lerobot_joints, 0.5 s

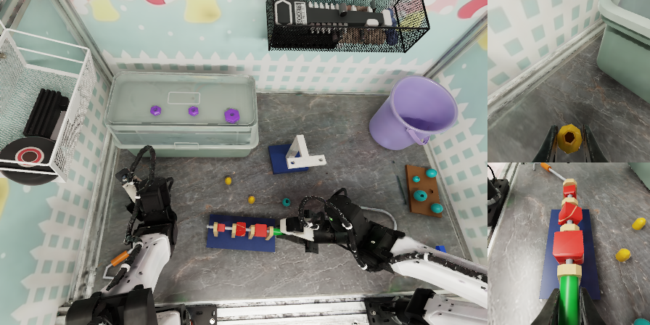R joints 45 90 39 9 -31 -24, 210 28 85, 9 81 -57, 99 -10 1, 19. L joints 7 88 30 19 -29 -22, 348 430 60, 61 57 -55, 69 -73 1, 21. Camera 127 179 750, 40 -8 -91, -4 -100 7
{"right_j1.pos": 45.3, "right_j2.pos": 89.6, "right_j3.pos": 39.2, "right_j4.pos": 8.9, "right_j5.pos": -30.9, "right_j6.pos": -24.3, "right_grip.pos": 20, "left_j1.pos": 6.5, "left_j2.pos": 87.7, "left_j3.pos": 29.6, "left_j4.pos": 18.5, "left_j5.pos": -29.3, "left_j6.pos": -22.3, "left_grip.pos": 22}

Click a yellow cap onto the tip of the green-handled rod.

{"right_j1.pos": 45.3, "right_j2.pos": 89.6, "right_j3.pos": 39.2, "right_j4.pos": 8.9, "right_j5.pos": -30.9, "right_j6.pos": -24.3, "right_grip.pos": 0, "left_j1.pos": 10.7, "left_j2.pos": 81.6, "left_j3.pos": 38.3, "left_j4.pos": -7.0, "left_j5.pos": -17.3, "left_j6.pos": 0.4, "left_grip.pos": 0}
